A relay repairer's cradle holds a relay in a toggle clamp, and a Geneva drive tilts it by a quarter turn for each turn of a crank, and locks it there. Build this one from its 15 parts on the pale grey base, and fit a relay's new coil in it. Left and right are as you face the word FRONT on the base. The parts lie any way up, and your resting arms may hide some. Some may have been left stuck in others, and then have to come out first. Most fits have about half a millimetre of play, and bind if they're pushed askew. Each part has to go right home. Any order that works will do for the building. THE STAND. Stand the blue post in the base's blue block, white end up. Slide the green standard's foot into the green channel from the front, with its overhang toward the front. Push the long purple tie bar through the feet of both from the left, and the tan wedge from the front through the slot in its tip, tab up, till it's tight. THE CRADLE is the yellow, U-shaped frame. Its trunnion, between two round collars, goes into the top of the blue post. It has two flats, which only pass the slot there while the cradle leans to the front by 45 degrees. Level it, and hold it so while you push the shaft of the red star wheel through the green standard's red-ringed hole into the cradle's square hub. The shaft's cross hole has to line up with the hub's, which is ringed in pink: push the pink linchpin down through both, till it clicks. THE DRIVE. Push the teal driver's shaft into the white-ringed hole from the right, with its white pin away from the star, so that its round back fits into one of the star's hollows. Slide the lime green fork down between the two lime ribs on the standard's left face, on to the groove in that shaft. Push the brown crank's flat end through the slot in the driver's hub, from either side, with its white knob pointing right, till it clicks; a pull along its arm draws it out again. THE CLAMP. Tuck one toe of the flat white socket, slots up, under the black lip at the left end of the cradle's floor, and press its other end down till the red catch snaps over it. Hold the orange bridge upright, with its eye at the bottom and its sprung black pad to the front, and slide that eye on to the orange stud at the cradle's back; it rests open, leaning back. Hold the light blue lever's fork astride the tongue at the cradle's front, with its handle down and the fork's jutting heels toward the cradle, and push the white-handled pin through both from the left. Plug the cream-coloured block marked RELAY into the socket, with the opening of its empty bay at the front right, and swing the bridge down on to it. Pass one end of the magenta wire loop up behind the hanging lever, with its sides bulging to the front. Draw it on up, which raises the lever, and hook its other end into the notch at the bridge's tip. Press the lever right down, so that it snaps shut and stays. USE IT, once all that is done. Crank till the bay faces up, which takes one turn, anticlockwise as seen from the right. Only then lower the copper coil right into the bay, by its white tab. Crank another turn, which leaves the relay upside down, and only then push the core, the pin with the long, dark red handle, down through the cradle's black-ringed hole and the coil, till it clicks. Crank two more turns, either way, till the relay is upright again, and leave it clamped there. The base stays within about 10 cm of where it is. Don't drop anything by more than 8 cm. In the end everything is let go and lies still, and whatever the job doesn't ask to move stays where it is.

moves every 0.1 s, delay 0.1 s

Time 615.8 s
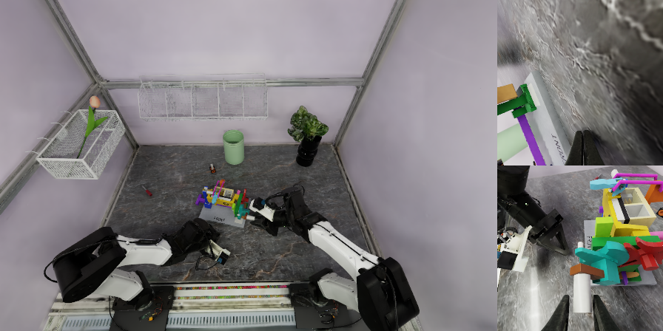C551 R503688337417552520525504597026 L472717334551571548450570449000

R497493502502498502500 L484441527504477480500
R498495501 L492447526506481482500
R499497501 L492446527505480481500
L490445530504478480500
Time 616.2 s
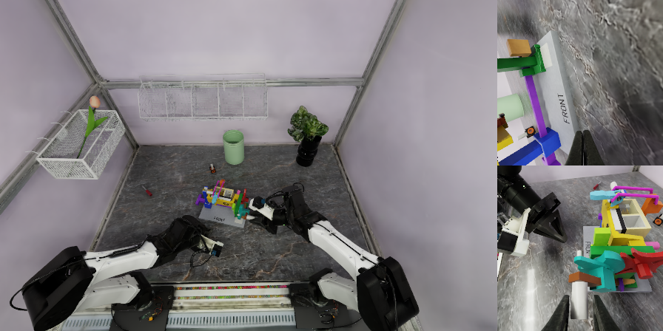C551 R502686337415549520523501597026 L463711336545571554465569437000

L487436536505474478500
L498435536510481479500
L499434537510481479500
L496437538509479479500
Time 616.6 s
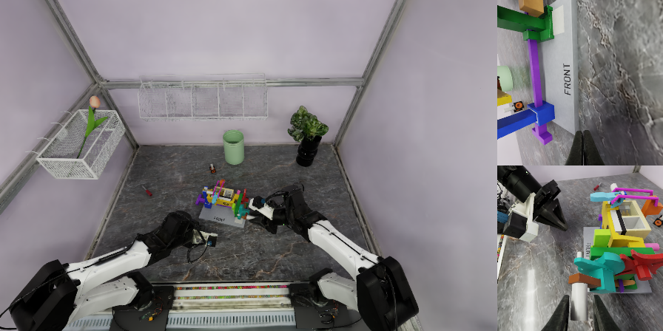C551 R502686337415549519523501597026 L455707339537574556483565426000

L492433542509475477500
L500436538512481479500
L499438538512480480500
L497439540511478480500
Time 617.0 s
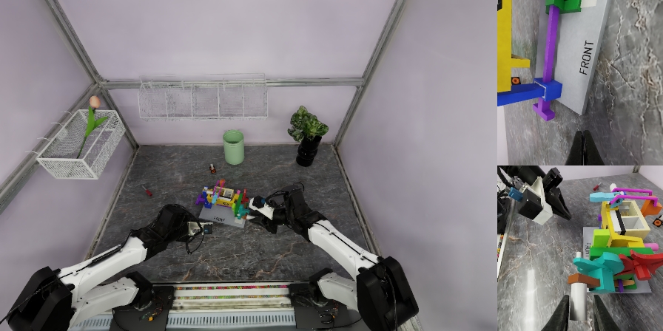C551 R502686338415549520523501597026 L450703343531575558502560420000

L500439540514482481500
L499440543514480481500
L497444543512478481500
L495443548511474480500
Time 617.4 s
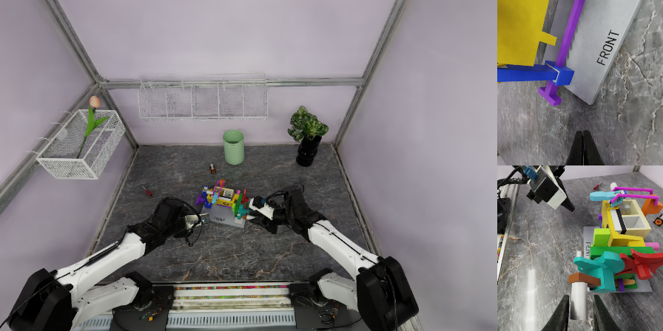C551 R502686337415549519523502597026 L445700347525577559520555419000

L500443545514480482500
L500444545515479482500
L498445546515478482500
L496443552514474481500
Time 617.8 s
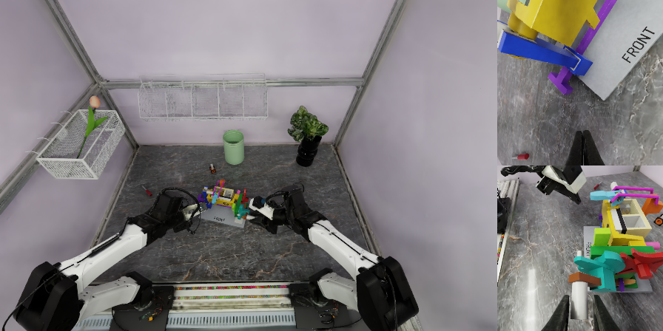C551 R502686337415549519523502597026 L441697353518579558539549422000

L500444548517479483500
L501445548517478483500
L500448549516477483500
L499447556516473482500
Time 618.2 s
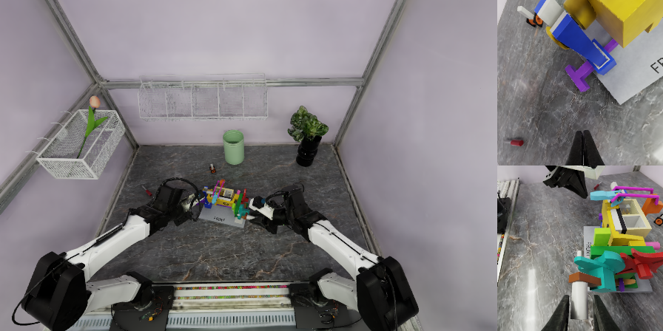C551 R502686337415549519523502597026 L438696359511581558557542430000

L501448550518478484500
L501449550518478484500
L502451552518476484500
L502450559518472483500
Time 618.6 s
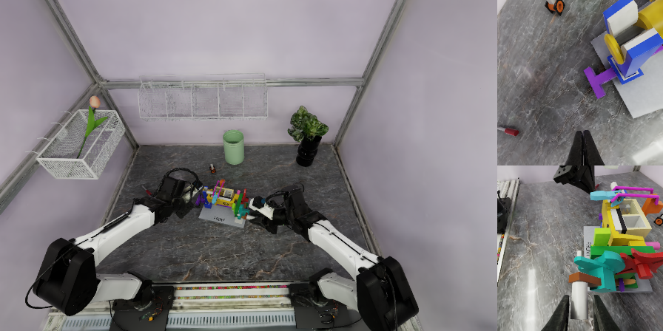C551 R502686337415549519523502597026 L436695365504582557573536442000

L503451552519478485500
L503452552519477485500
L503454554519475485500
L506456562519472484500
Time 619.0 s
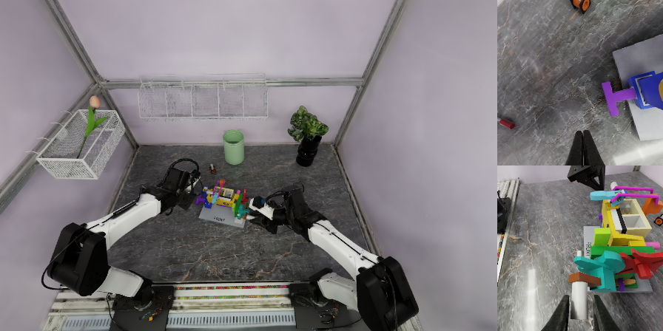C551 R502686337415549519523502597026 L435694372498583555585531457000

L507458564519470484500
L510460564518469483500
L514461564519469483500
L517465564519469484500
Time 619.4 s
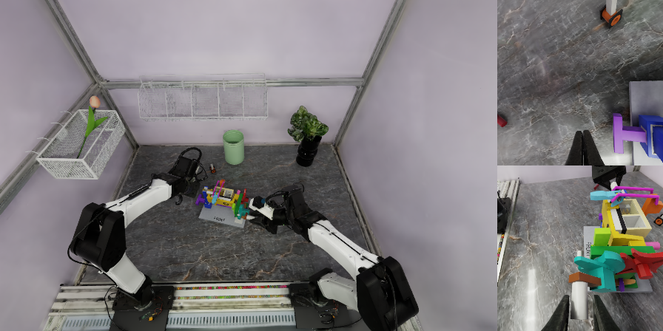C551 R502686337415549519523502597026 L435695383489585552595524480000

L518468564518469485500
L522471564517470485500
L523473564517470485500
L518471551517477488500
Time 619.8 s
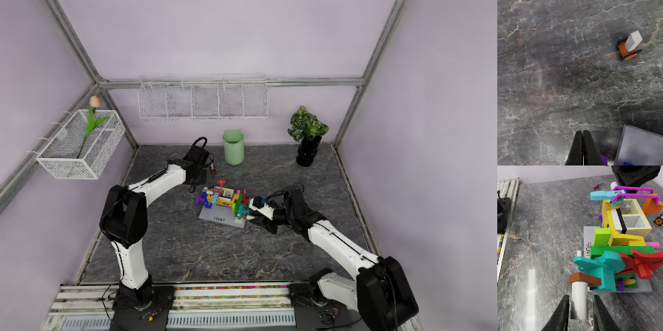C551 R502686337415549519523502597026 L439698396482586547598517507000

L520475549516479489500
L521477547515480490500
L526478552515481489500
L521478543515485491500
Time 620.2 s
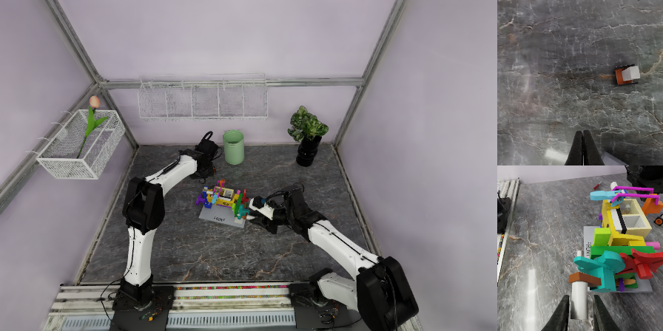C551 R502686337415549519523502597026 L443701405478588542596512525000

L517479535514489493500
L515478532514492493500
L517478535515494493500
L518478534515495493500
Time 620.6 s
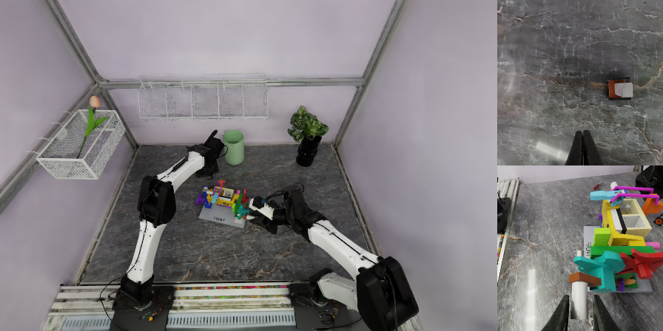C551 R502686337415549519523502597026 L446705408476589538593511534000

L518478533515496493500
L519477532515497493500
L519476532515498493500
L519476532516498492500
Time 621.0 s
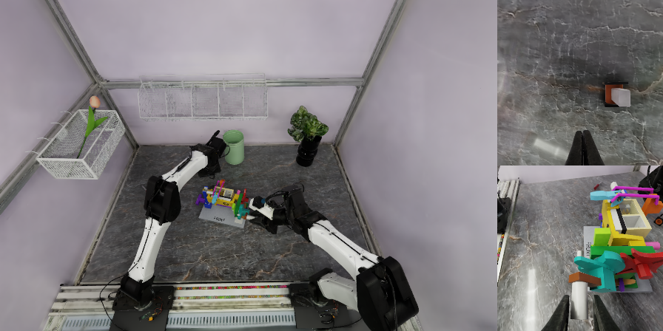C551 R502686337415549519523502597026 L447708410475590535593512536000

L519476532516498492500
L518475531516498493500
L517473532516498493500
L515472529517498493500
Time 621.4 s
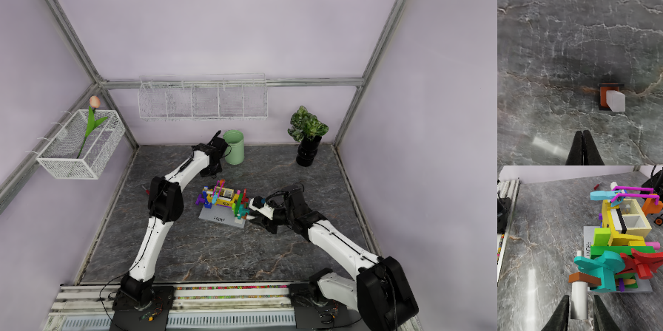C551 R502686337415549519523502597026 L448710411475591534592511537000

L514471528517498493500
L513470528517498493500
L514468529518499493500
L513469529517499494500
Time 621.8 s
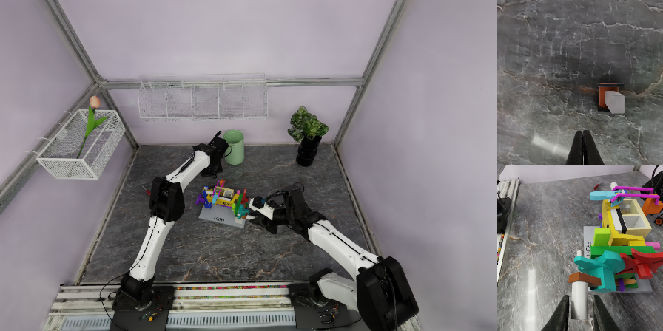C551 R502686337415549519523502597026 L449710411476591534592511537000

L512472526515499495500
L508476521513499496500
L504486515509499498500
L500495507505499499500
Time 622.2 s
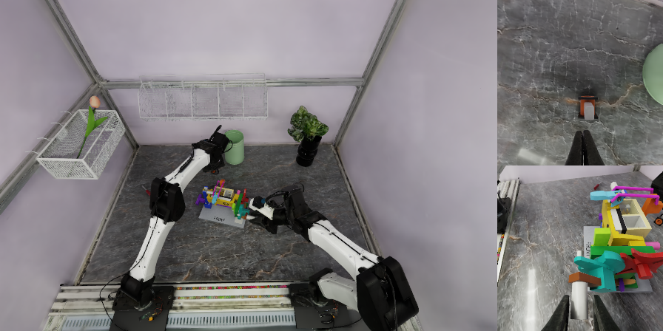C551 R502686337415549519523502597026 L452704417480588544592502538000

L499496503
L499497501
L499495501
L499494500
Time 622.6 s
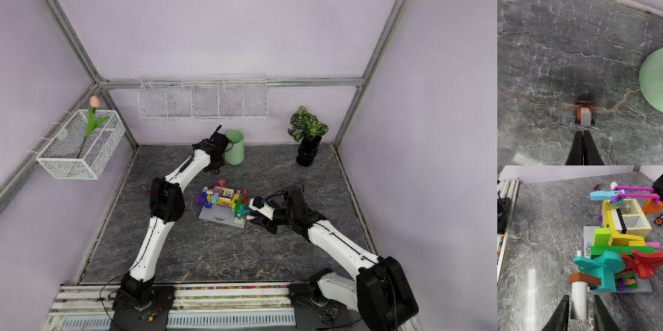C551 R502686337415549519523502597026 L452704418480586546592501539000

L499496500
L499498499
hold
L499503499
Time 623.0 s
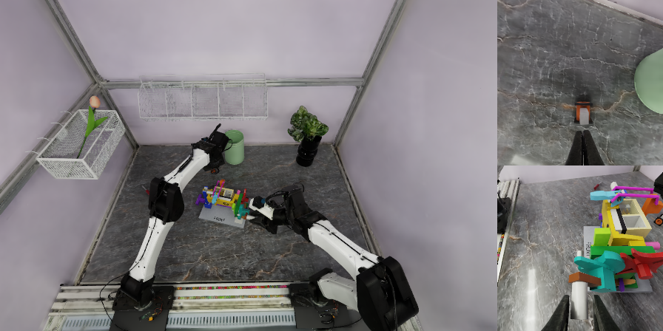C551 R502686337415549519523502597026 L452702418480586547592500539000

L499503499
L500503499
L500503499
L500502499
L500502499
L500502499
L500502499
L499502499499500500528
L499502499499501500528
L500502500499501500519
L501502499
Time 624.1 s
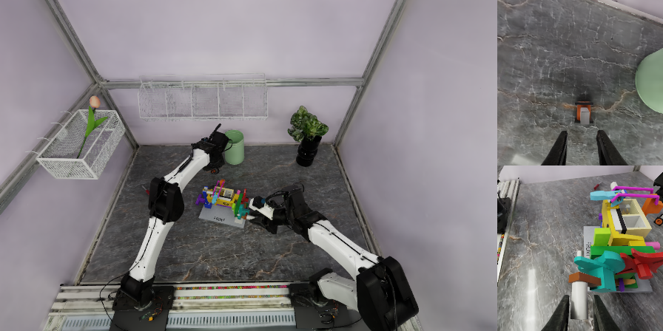C551 R502686337415549519523502597026 L452703418480586547592500539027

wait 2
L500506505
L499510508500501498500
L500513510501502498500
L500515509
L498518509
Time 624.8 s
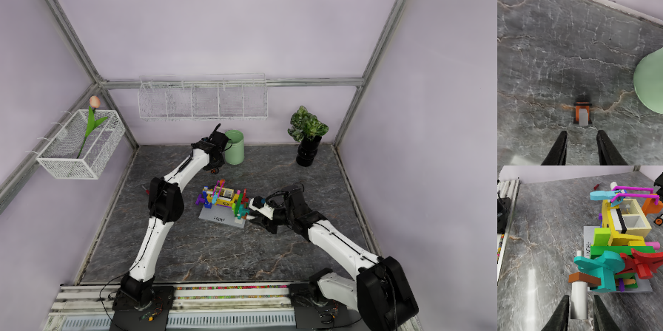C551 R502686337415549519523502597026 L452703419481586548592499538027

L498518508
L498518508
L498521507
L498524507
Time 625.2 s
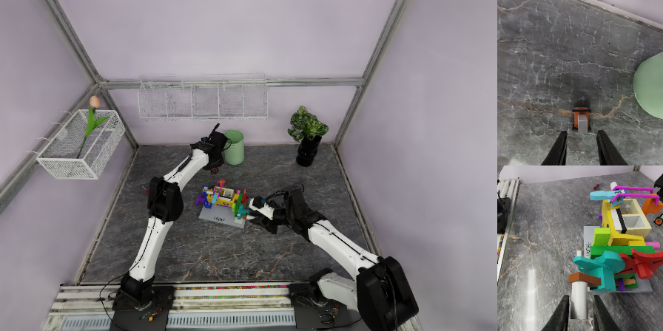C551 R502686337415549519523502597026 L452703421482585549593498538027

L498526506
L498526505497500500500
L498522504
L499518504
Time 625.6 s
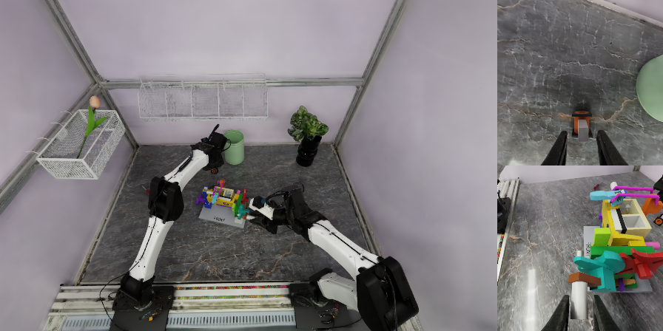C551 R502686337415549519523502597026 L451706421482586548593498538027

L500514504
L500514504
L500514504
L500512503
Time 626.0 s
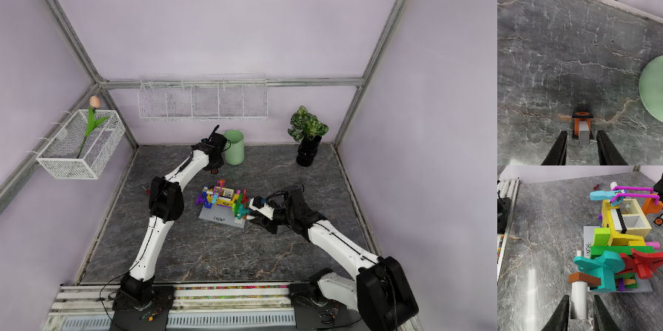C551 R502686337415549519523502597026 L451707422482586548592498538027

L500507502
L501500503
L501496502
L501497502
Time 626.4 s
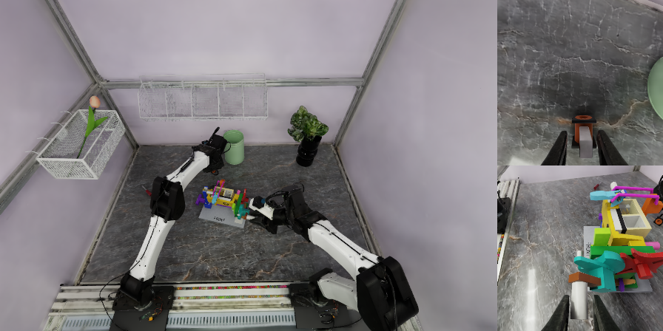C551 R502686337415549519523502597026 L451710422482587547592498538027

hold
hold
hold
L499500499499500501473
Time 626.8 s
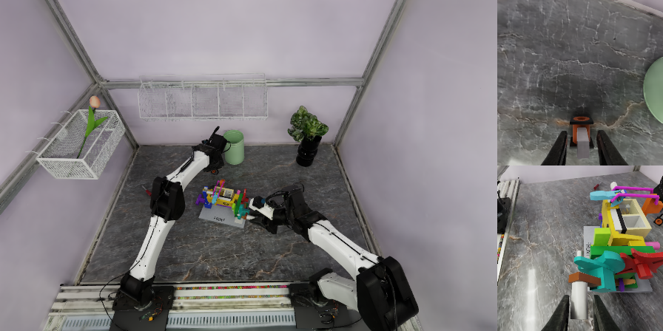C551 R502686337415549519523502597026 L451710423482586547592498538027

L499500499499500501473
L499501499499500501489
L499503497499500501492
L499503497499500501492
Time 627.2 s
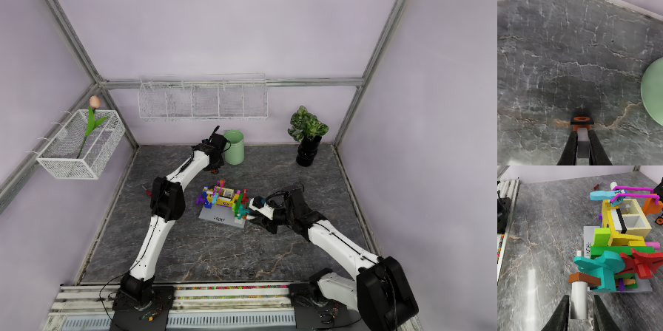C551 R502686337415549519523502597026 L452709423483586548593498538009

L499503498499500501492
L499502498
L499502498
L502492495
L504483491
L505476490
L504469491
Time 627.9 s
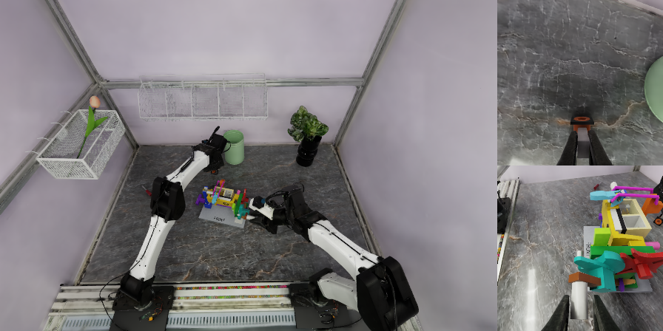C551 R502686337415549519523502597026 L451710422482587546593499538009

L504470493
L504473498503499498491
L503482498503499498491
L503482499503499498491
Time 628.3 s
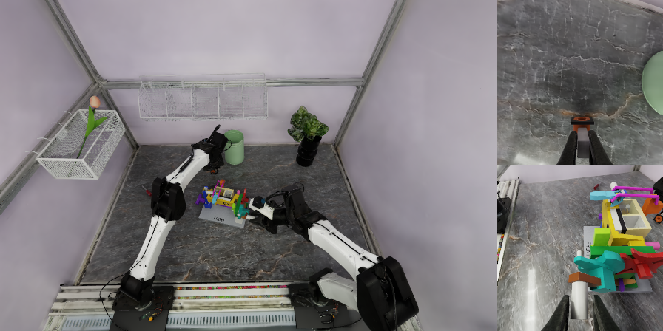C551 R502686337415549519523502597026 L451707420481587545593501537009

L503482500503499498491
L503480501504499498491
L504480502504499498491
L504481502504499498491
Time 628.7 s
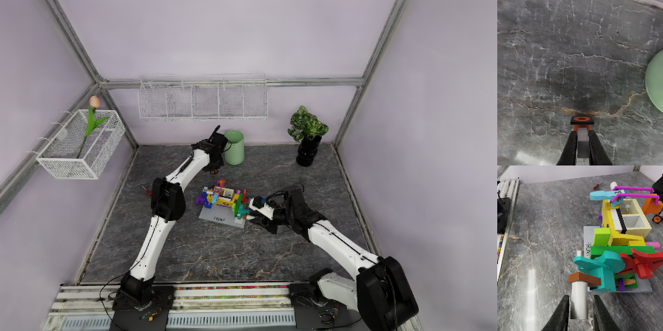C551 R502686337415549519523502597026 L451707420481588544593501538009

L503483502504500498491
L501489501
L499497501
L499506501
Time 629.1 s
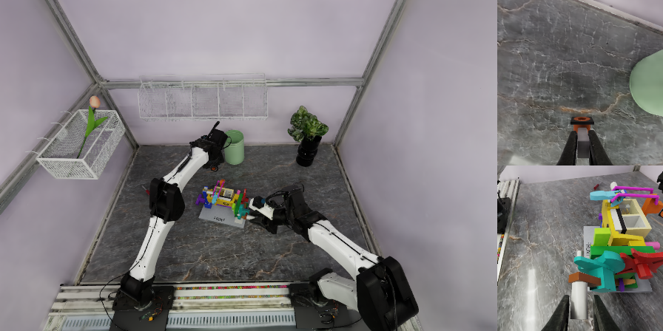C551 R502686337415549519523502597026 L452700420483586548592497538009

L499511500
L499511500
L499510500
L499509500
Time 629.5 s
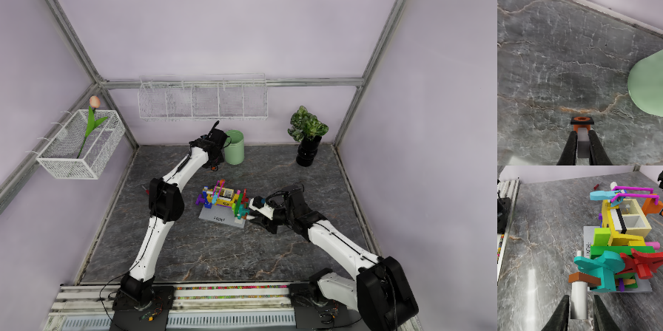C551 R502686337415549519523502597026 L452700420483586548592497538009

L499508500
L499507500
L499504500
L500504500
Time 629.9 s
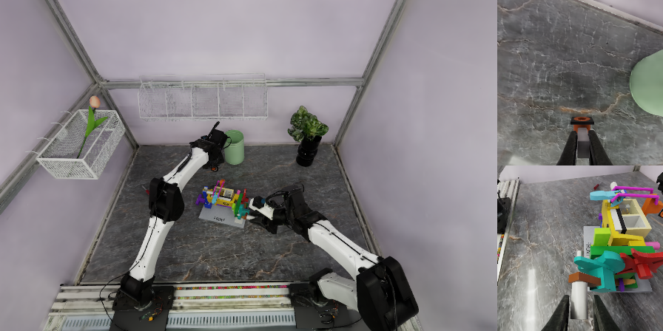C551 R502686337415549519523502597026 L452701420483586548592497538009

L500504500
L501491495498501501491
L501478490498503501491
L506461480498507501491
L512449469499511501491
L519438457500514500491
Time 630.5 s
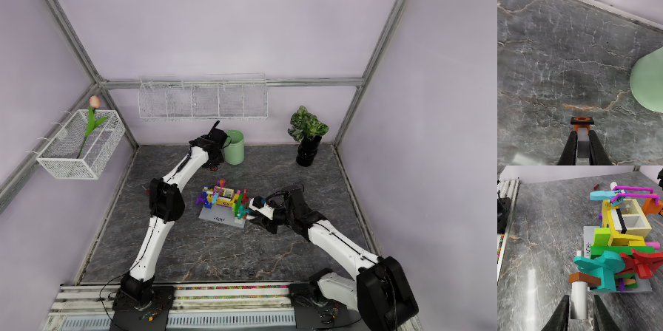C551 R502686337415549519523502597026 L452699418482587546593500536009

L523428450502516499491
L518441464504513498491
L517448466504513497491
L518456463503514498491
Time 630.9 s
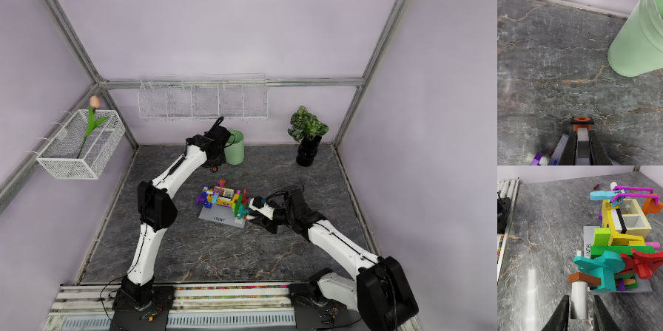C551 R502686337415549519523502597026 L459682406488586549597500523009

L521455455502517498491
L525446449504519497491
L525447449504518497491
L519454451503516498491
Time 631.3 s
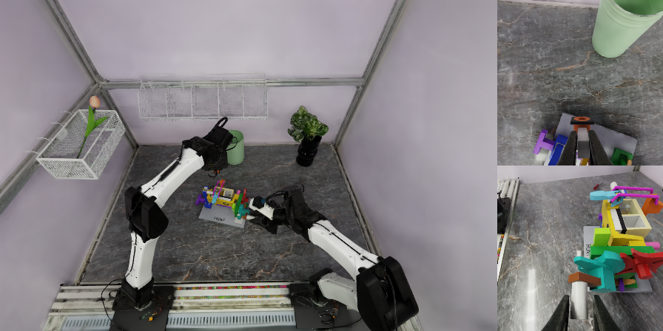C551 R502686337415549519523502597026 L465672394495585552600500508009

L514466456501514499491
L514477456500515500491
L516482454500516500491
L517482456501515499491
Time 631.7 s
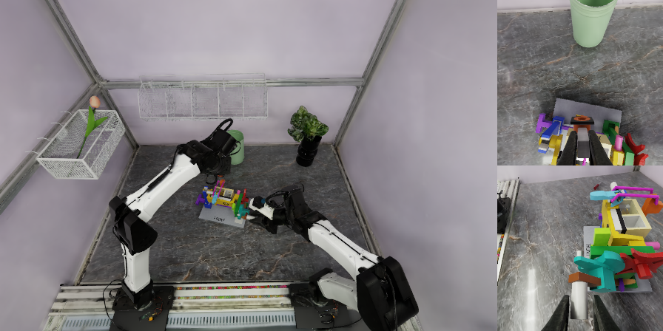C551 R502686337415549519523502597026 L471663381503584553600501494009

L517492464503513497491
L514501474504510495491
L512509482504508495491
L513505489505507494491
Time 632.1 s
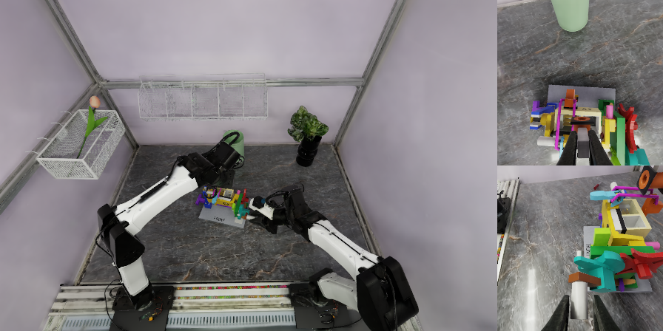C551 R502686337415549519523502597026 L475666370507585552598503482009

L514495494505506493491
L511491497505504493491
L507490498505503493491
L504493497503502494491
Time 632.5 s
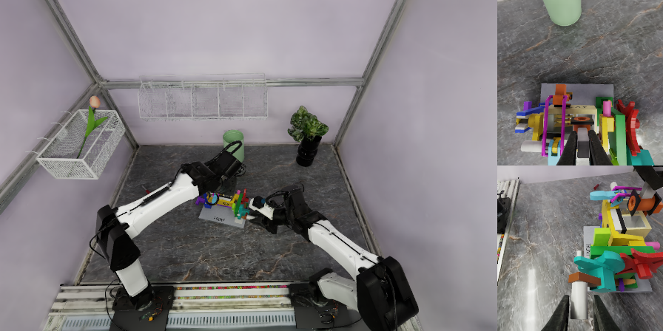C551 R502686337415549519523502597026 L478671368510584553598502479009

L503494496503502495491
L504493497503502495491
L503494496502502496491
L503493496502502496491
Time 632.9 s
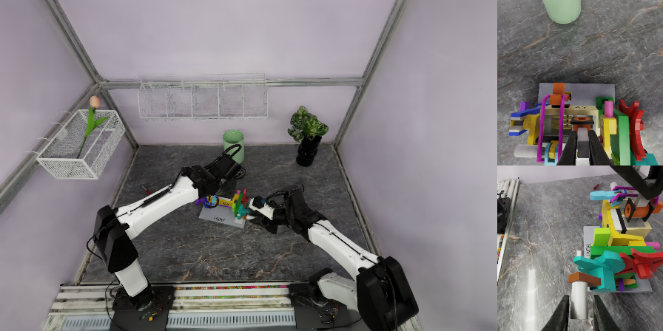C551 R502686337415549519523502597026 L477674368510584553598502479009

L503491497503502496491
L503490497502502496491
L503490496502502496491
L503490496501502497491
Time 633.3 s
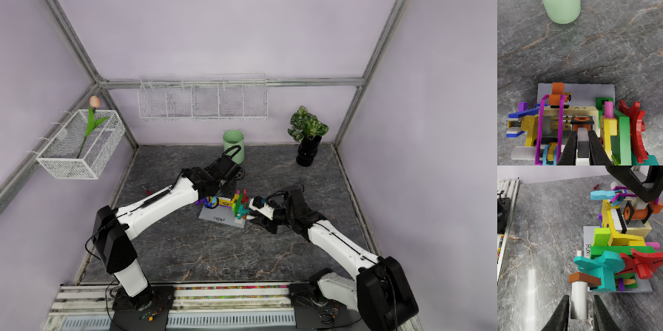C551 R502686337415549519523502597026 L478675368511584554598501479009

L503490496501502497491
L502490496501502497491
L502490496501502497491
L502492497501502497491
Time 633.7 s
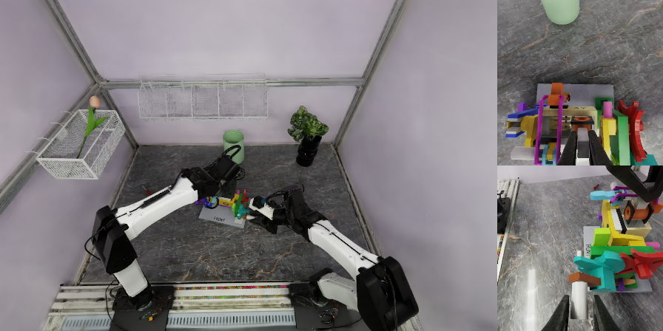C551 R502686337415549519523502597026 L478674368512583554598501478009

L501495498
hold
hold
hold
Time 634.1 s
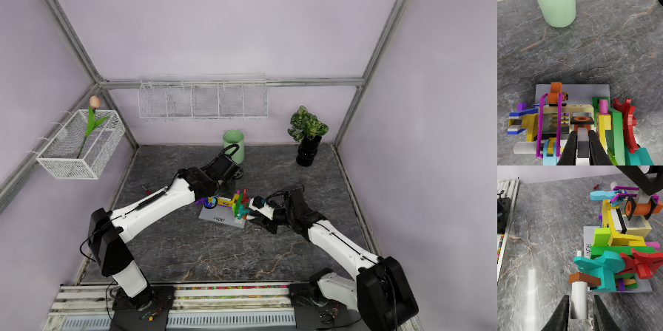C551 R502686337415549519523502597026 L478672367514583554597499477009

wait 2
L501502501
L501503502501499500491
L501505502
L501506502501498501491
L501504502
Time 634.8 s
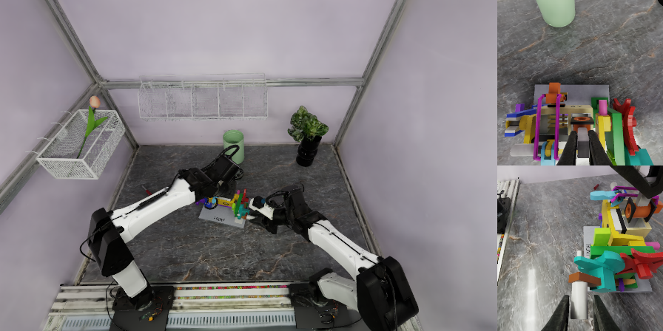C551 R502686337415549519523502597026 L478673367515583554597498476009

L500504502
L499504503
L498504503
L498502503
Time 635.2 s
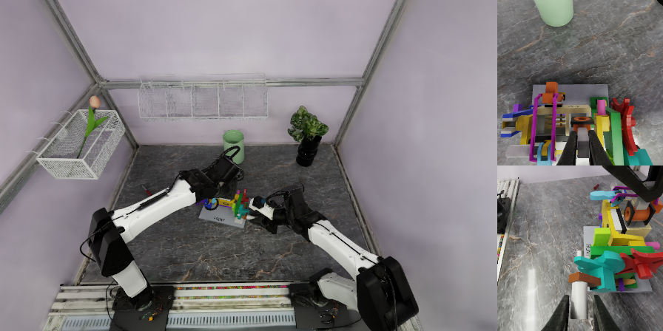C551 R502686337415549519523502597026 L479674366515582555597498476009

L498502503
L498503503
L498503503
L499503502
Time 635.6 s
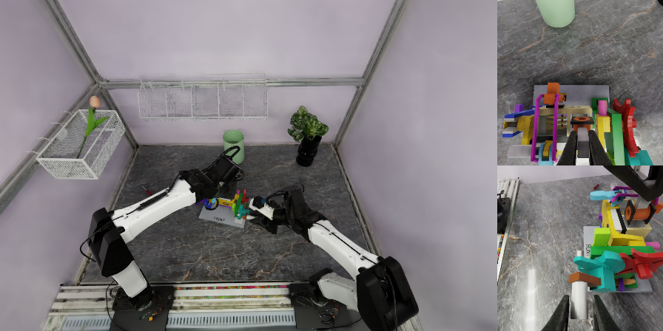C551 R502686337415549519523502597026 L479673367514582555597499477009

L500503501
L500503501
L501503500
L501502500
